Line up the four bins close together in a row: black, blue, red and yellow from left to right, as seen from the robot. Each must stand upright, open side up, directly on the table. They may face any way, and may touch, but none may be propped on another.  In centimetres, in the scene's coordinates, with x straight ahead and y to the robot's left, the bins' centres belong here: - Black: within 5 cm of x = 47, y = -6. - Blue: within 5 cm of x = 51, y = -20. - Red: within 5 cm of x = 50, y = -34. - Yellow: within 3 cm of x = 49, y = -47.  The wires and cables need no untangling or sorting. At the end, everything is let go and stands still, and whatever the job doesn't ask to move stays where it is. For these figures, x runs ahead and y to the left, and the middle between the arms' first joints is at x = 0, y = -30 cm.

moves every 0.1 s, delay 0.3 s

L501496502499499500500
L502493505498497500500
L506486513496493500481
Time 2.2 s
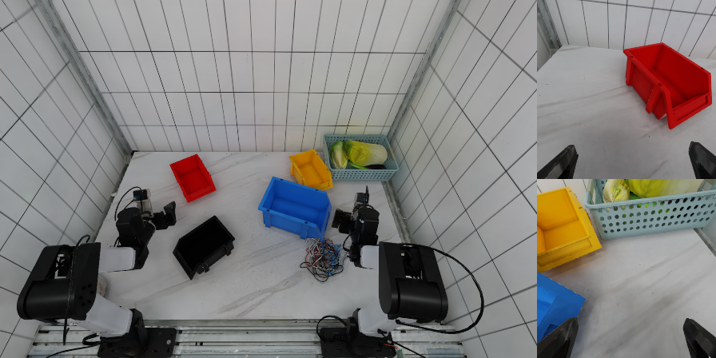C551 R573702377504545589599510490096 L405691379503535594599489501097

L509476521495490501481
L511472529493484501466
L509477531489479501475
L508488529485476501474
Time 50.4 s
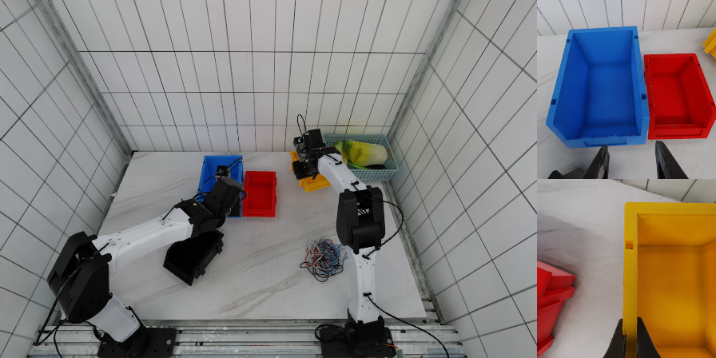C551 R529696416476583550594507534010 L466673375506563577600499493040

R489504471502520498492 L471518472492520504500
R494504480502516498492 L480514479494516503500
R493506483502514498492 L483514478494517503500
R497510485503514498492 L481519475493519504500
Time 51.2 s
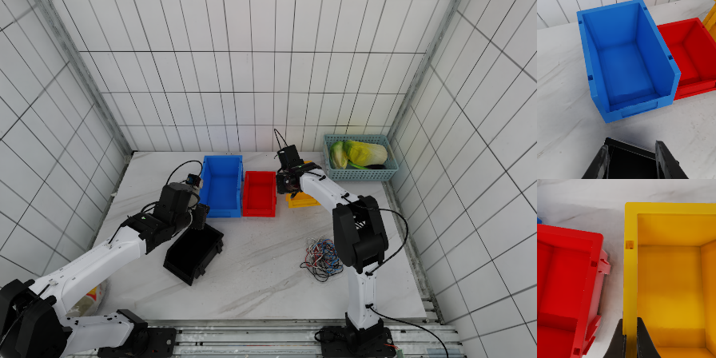C551 R517696400487583554599507513010 L446673364522569569596499471040

R506513497503507497492 L483527474492518503500
R507513497502505497492 L487523477493516502500
R505510498502503497492 L495521480494515501500
R504509498502502497492 L498521482495514501500
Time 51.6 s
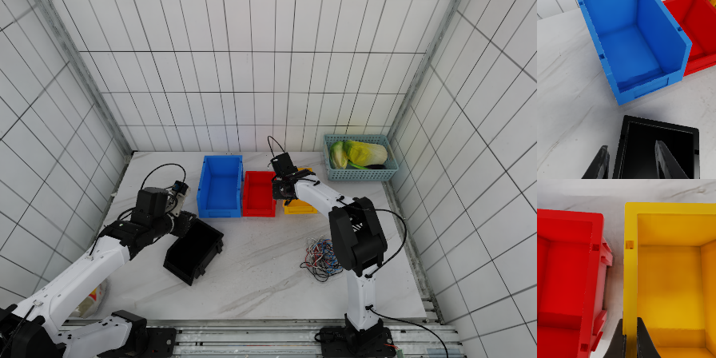C551 R515699396491583555600507506010 L437676359527572564592499461040

R504509498501502497492 L497521483495512501500
R505510497501502496492 L498519485496510501500
R505510497501502496492 L499517487496509500500
R505511497501502496492 L501516488496508500500
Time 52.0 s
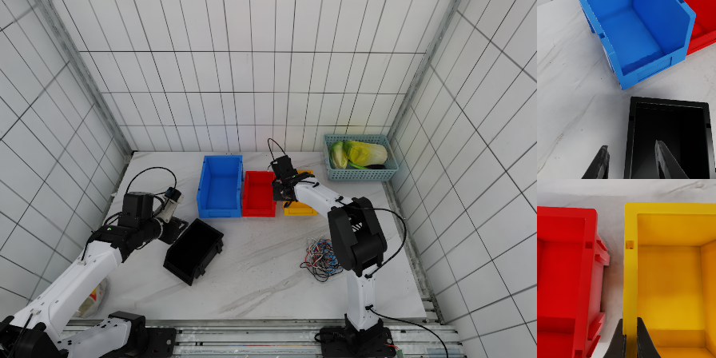C551 R515701396491583556600508504010 L432679355532575559588499453040

R505510497500502496492 L500516489496507499500
R505509497500502496492 L500517489497507499500
R505509497500501496492 L500518489497506499500
R505509497500501496492 L503515490497506499500
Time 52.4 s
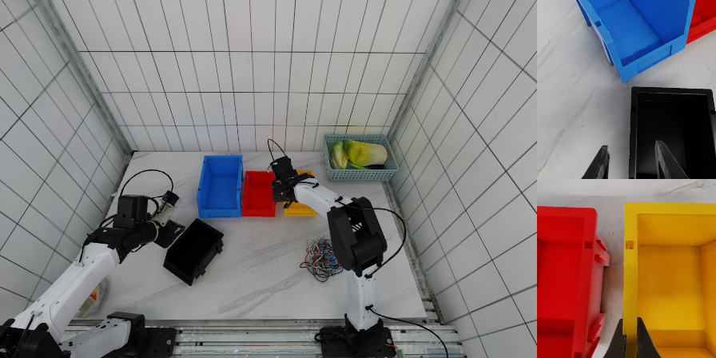C551 R515701396491582556600508504010 L430681353534576556586499449040

R505508497500501497492 L505511493498505499500
R504506498 L505509494498504499500
R502503500 L505509494498504499500
L505509494498504499500
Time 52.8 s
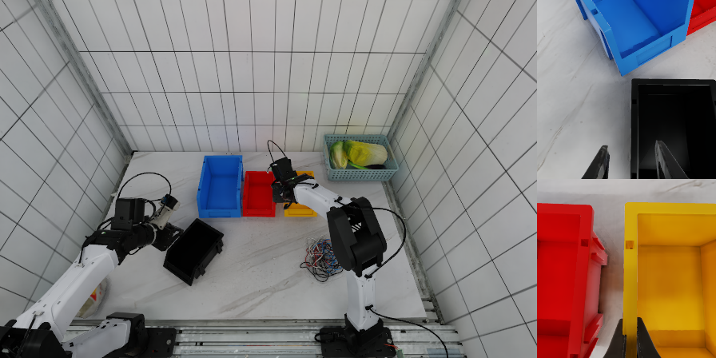C551 R516702396493582557600506503010 L429684352535576554585499447040

L505509494498504499500
L504508495498503499500
L503505497
R500502499 L502503499
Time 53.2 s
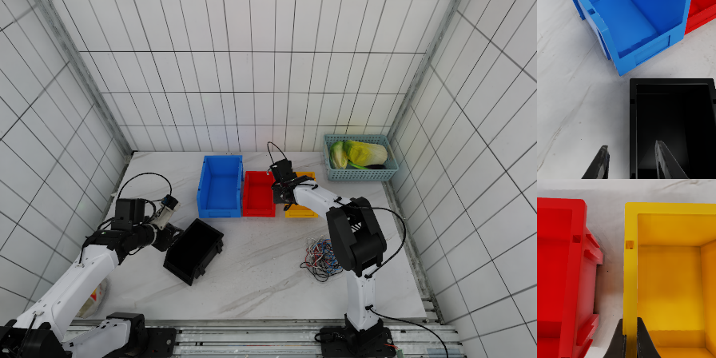C551 R517703396495582557600505502010 L429684351536577554584498446040

hold
hold
hold
hold
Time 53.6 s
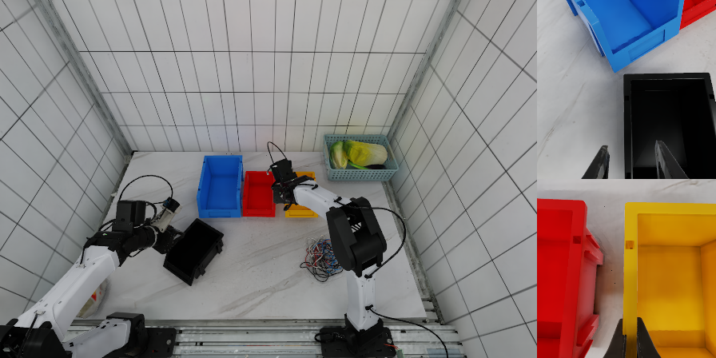C551 R517703396495582557600505502010 L430686350537577552583497444040

R500500500500500500515 L500505503
R500499499499500500515 L501509504
R500494500499500500513 L503521508
R500489499 L504529511
R500487499 L504530513
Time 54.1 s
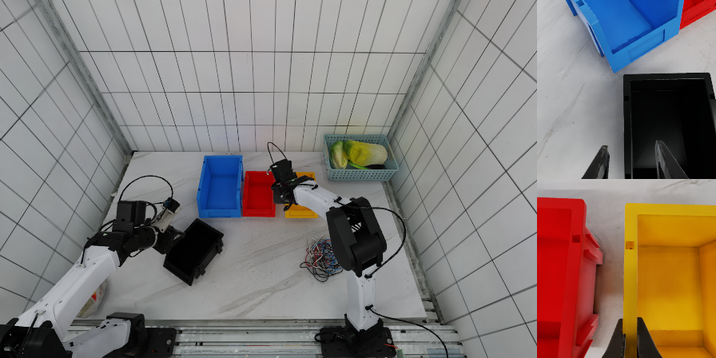C551 R517703396495582557600505502017 L430686350538577552583497444040

R499485500 L505526514
R499482500 L504514515504498500500
R499479500 L502508514505498500500
R500473499 L500502511504498501494
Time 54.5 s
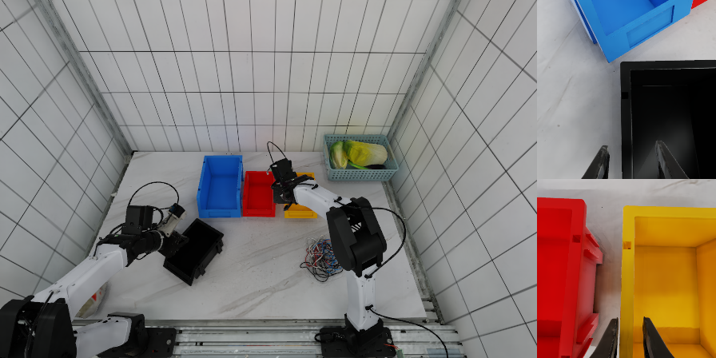C551 R517702396495582557600504502024 L431697351538579548582495444040

R500468499 L499500507503498501494
R501463497 L499500505502498501491
R502459496 L498500503501497501494
R505461491 L498501502500497501490
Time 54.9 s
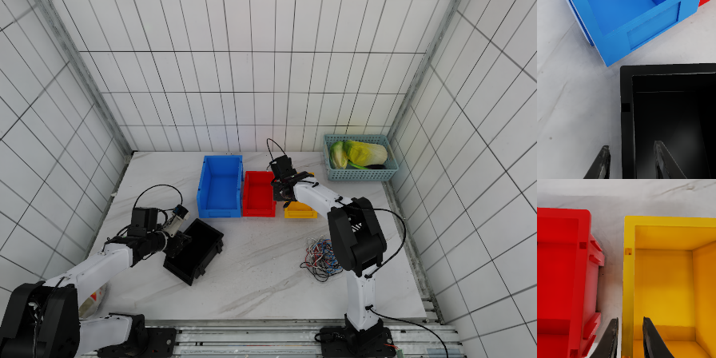C551 R516699396495583556600504502024 L432700354539577550582496443036

R507464487 L498501501499498501493
R512469480499500499505 L498501501499498501487
R515472476499500499505 L499501501500499501490
R518477472499500499509 L499501500500499501482
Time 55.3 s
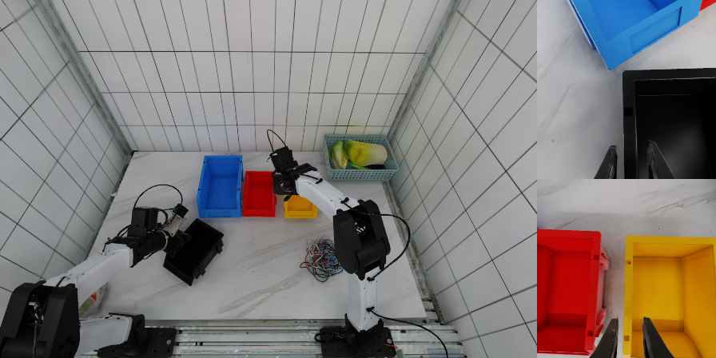C551 R516690396495582557600505502024 L432700355538577552583497444024

R521484468498500499507 L500500500500500500487
R522492469497500498509 L500497500500500500490
R520496472497499498505 L500495500500500500491
R515499480497499499500 L500495500500500500491
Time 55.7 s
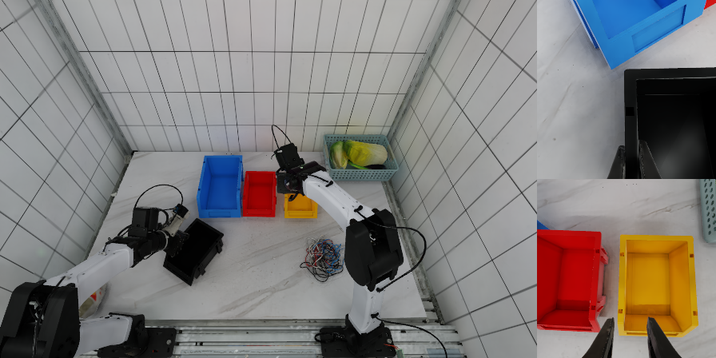C551 R519681390494580559600506502033 L432700355537577552583497445011

R514500484497500499500 L500489500
R511500486 L500484500
R511500486 L500481500
R510499487 L500479501
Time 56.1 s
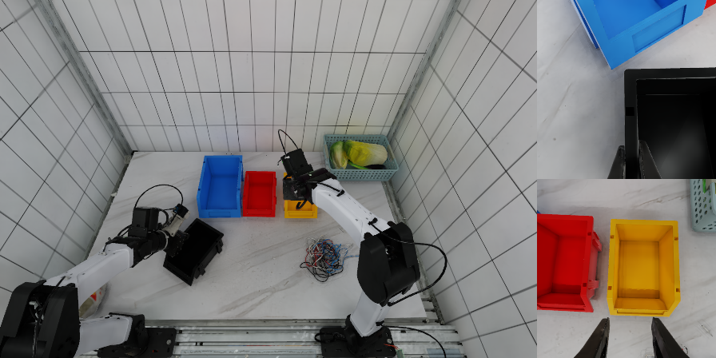C551 R524679383494581559600505503039 L432700355537577552583497445011

R509498489 L501479502
R508499490 L501479502
R507500490 L501480502
R507501491 L501481503
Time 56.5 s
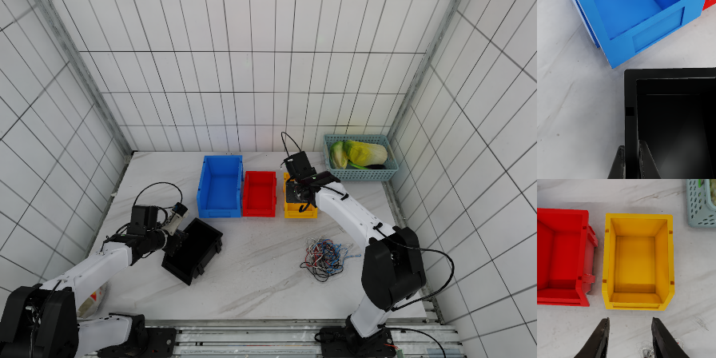C551 R526679380495581558600505502039 L432698354536578551583497445010

R507501491 L501482503
R506500493 L501484503
R505500494 L501485503
R505500495 L501486503503500499491
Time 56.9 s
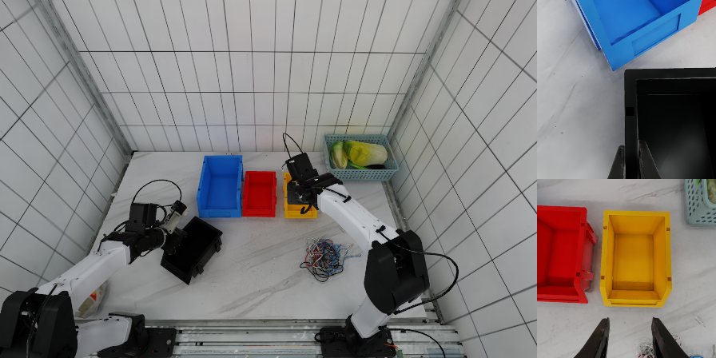C551 R527679379495581558600504502039 L432696354536579550583497445010

R505500495 L501486504503500499491
R505500495 L501485504503500499491
R503500495 L502487504503500499491
R501501495 L501493502
